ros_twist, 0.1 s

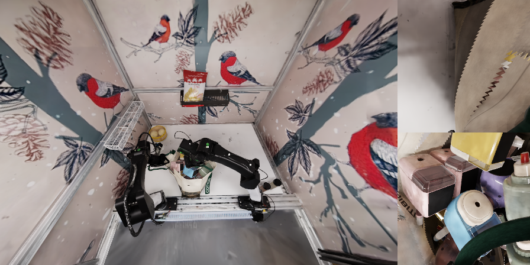R 168 105 266, 21 29 -94, 33 -92 -21, 16. L 221 272 179, 26 -49 -83, -6 -87 49, 11. Camera -120 59 884, 65 -1 -76, -2 -100 0

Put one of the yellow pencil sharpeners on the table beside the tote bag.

right_twist: {linear: {x: 0.020, y: -0.071, z: 0.069}, angular: {x: 0.16, y: 0.00, z: -0.07}}
right_gripper: {position: 0.011}
left_twist: {linear: {x: 0.000, y: 0.012, z: -0.004}, angular: {x: -0.11, y: 0.00, z: -0.01}}
left_gripper: {position: 0.005}
